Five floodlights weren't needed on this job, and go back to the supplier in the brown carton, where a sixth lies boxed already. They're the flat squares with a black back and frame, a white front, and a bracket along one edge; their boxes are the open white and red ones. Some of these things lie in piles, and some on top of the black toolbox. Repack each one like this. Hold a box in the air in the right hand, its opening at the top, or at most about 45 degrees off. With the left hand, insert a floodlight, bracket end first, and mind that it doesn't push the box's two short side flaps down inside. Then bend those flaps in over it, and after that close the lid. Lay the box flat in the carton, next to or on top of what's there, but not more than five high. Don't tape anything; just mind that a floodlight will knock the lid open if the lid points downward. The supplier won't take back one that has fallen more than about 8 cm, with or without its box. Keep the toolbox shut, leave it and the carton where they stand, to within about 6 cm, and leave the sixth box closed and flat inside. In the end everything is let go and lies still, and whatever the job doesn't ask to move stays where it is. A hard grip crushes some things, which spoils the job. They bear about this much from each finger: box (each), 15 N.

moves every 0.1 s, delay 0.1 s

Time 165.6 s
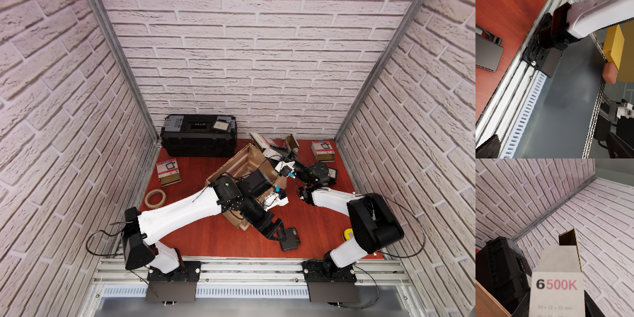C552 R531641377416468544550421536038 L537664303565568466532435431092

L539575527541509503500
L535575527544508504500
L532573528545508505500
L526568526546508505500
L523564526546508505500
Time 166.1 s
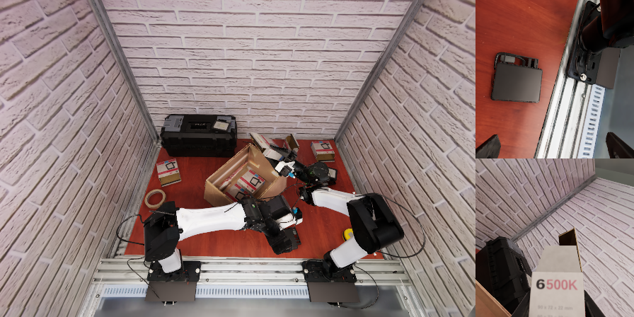C552 R531641377416468544550421536038 L548692308556582494524477406092

L517552523541506505500
L514541521535505504500
L510524519525502502500
L506513516516500500500
L503508512509499501500
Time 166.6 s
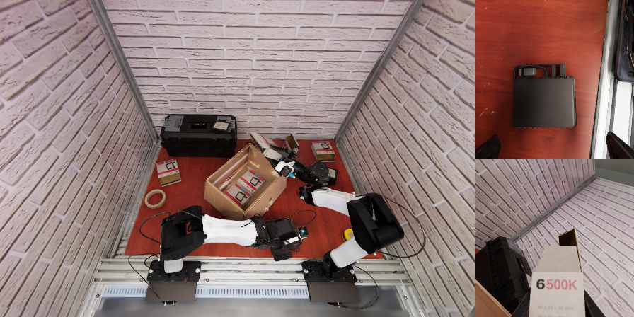C552 R531641377416468544550421536038 L552705312554582519516513402092

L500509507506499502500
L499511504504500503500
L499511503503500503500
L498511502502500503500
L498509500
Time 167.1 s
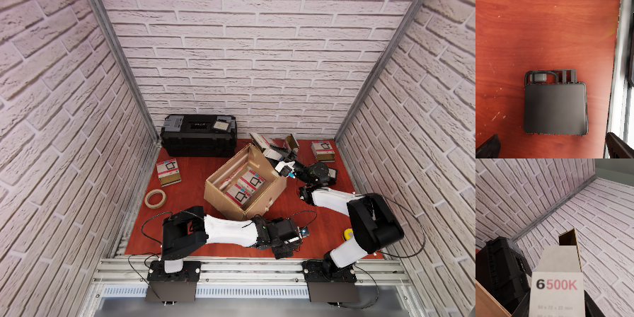C552 R531641377416468544550421536038 L553706314553581523516517403092

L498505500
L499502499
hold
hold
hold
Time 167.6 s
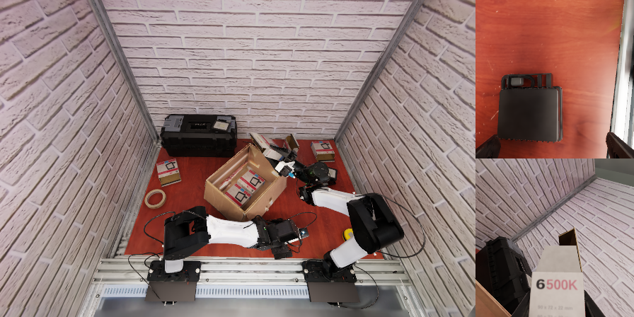C552 R531641377416468544550421536038 L552707314552582524516518403092

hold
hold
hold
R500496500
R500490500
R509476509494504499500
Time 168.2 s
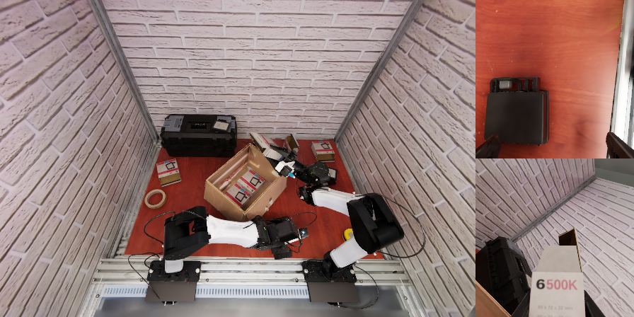C552 R531640377416467544550421536038 L552708314552582524516518403092

R517465516487507497500
R534474518478512495500
R547494517469516493500
R554532517460518492500
R554557518454518492500
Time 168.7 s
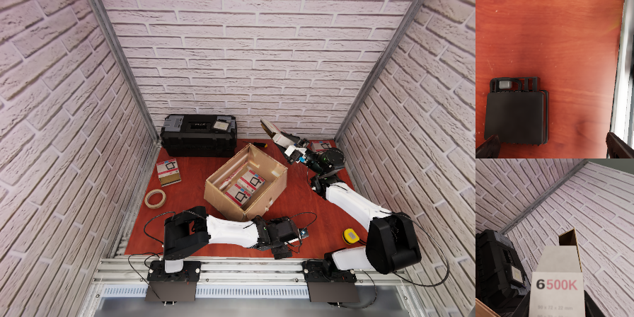C552 R544627381422479559552425542038 L552708314552582524516518403092

R554571513452518494500
R554573506453518495500
R553569489456518497500
R551565475458517498500
R547564460459517500500
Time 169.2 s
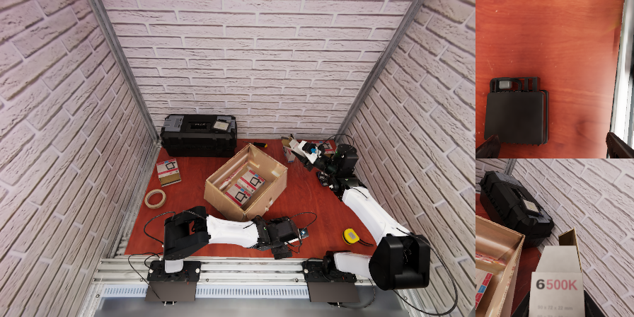C552 R566650384440521578562450561038 L552708314552582524516518403092

R543567451458516502500
R538576446458516503500
R535581444458515504500
R528584444461513504500
R523583445465512505500
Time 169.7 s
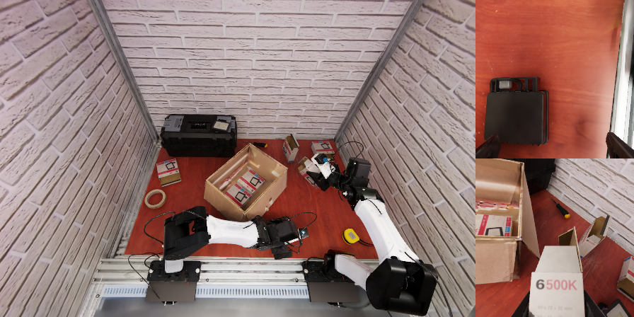C552 R583672368457554573577479561038 L552708314552582524516518403092

R514577450471509505500
R508569455477507504500
R502553469486503503500
R500541480493501502500
R499527490
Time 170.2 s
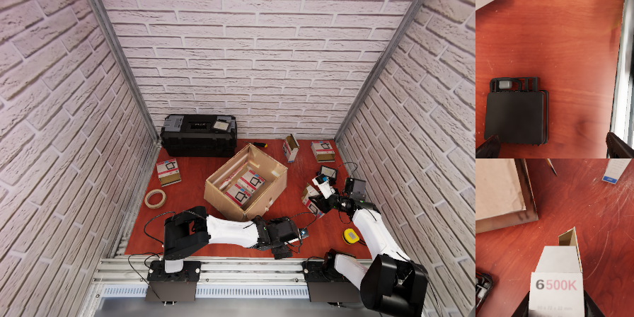C552 R588697353461571559583500556038 L552708314552582524516518403092

R499519495
R499513497
R499511497
R499509496
R498508495
